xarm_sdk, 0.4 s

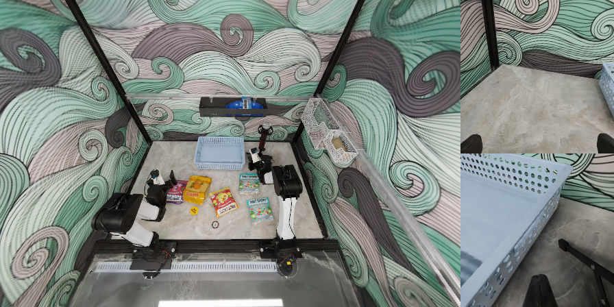R 533 -194 67, 85 43 -31, 46 -89 1, 0. L 359 322 134, 98 20 -10, 20 -98 7, 91. Camera -118 -49 894, 64 -1 -77, -1 -100 1
right.set_servo_cartesian([533.0, -193.6, 67.5, 178.2, -72.0, 29.0])
right.set_gripper_position(0)
left.set_servo_cartesian([359.3, 321.8, 134.3, 143.1, -83.1, 48.6])
left.set_gripper_position(850)

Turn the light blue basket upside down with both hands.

right.set_servo_cartesian([528.0, -152.0, 51.9, 181.1, -69.1, 29.0])
